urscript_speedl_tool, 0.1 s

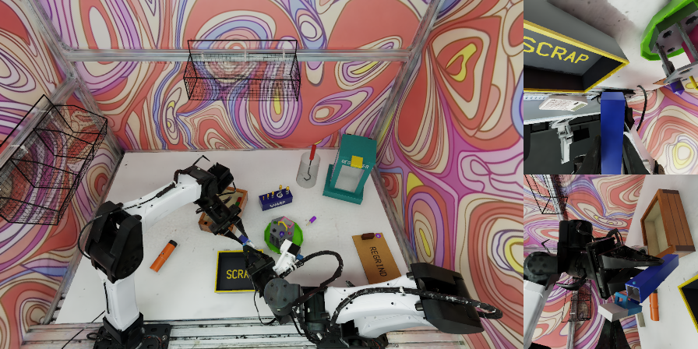R -36 663 290, -52 12 85, 10 99 -8, 1. L -57 727 357, 60 69 -40, 71 -23 67, 16. Camera 874, 0 77 64, 100 0 0

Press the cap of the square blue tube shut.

speedl(in_tool([0.027, 0.011, 0.021, 0.00, 0.00, 0.00]), a=5) # right
rq_move(252) # right
speedl(in_tool([0.016, -0.002, -0.004, 0.02, 0.09, -0.01]), a=5) # left
rq_move(255) # left
